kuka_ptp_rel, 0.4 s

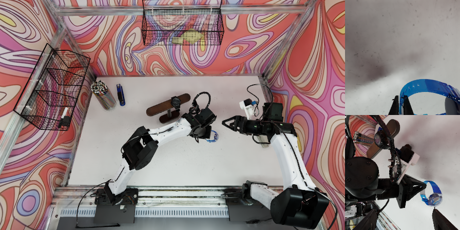R joints -8 69 56 -49 -50 6, 279 -213 213, 41 72 -56, 17 -66 -73, 68. L joints -55 127 101 -39 5 -40, 298 -128 54, 17 -38 -91, -28 -90 32, 4. Camera -83 19 938, 49 2 -87, 0 -100 -2

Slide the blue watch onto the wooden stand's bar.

R: PTP_REL {A1 7.56, A2 0.91, A3 -2.52, A4 9.47, A5 4.65, A6 8.25}
R: GRIP(69.1)
L: PTP_REL {A1 4.88, A2 -8.57, A3 -12.06, A4 10.81, A5 3.04, A6 2.82}
L: GRIP(0.0)
